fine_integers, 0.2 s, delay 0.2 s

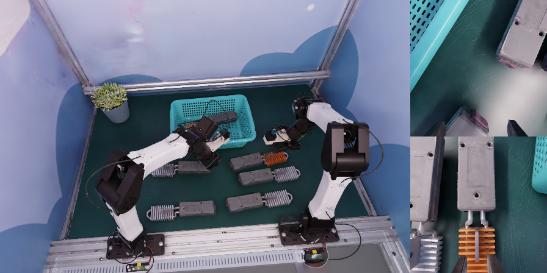R 311 -245 90, -8 51 -86, 99 17 1, 22. L 282 14 100, 21 -35 -91, -83 -56 3, 59. Camera -193 48 936, 57 -1 -82, -7 -100 -3
31088,-24459,8978,-17283,-20609,-4947,2182,28180,1363,10035,25452,-13393,5180,5910

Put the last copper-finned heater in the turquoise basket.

31232,-24049,7611,-17085,-20739,-5060,2070,28192,1374,10034,25464,-13384,5184,5951
